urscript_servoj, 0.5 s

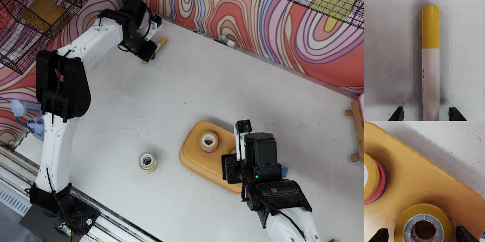R joints 35 96 66 -31 -1 -1, 338 -72 98, 40 28 -87, 57 -82 1, 66. L joints 8 143 124 -50 6 15, 563 365 23, 35 -4 -94, -13 -99 0, 42. Camera 142 -12 742, 32 18 -93, 47 -88 -1
servoj([0.6046, 1.6833, 1.1586, -0.5406, -0.0113, -0.0197]) # right
rq_move(71) # right
servoj([0.1344, 2.4968, 2.1572, -0.8722, 0.1003, 0.2639]) # left
rq_move(139) # left

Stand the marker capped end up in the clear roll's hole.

servoj([0.6013, 1.6489, 1.2789, -0.6858, -0.0098, -0.0049]) # right
rq_move(68) # right
servoj([0.1336, 2.5221, 2.1449, -0.8700, 0.1002, 0.2629]) # left
rq_move(231) # left
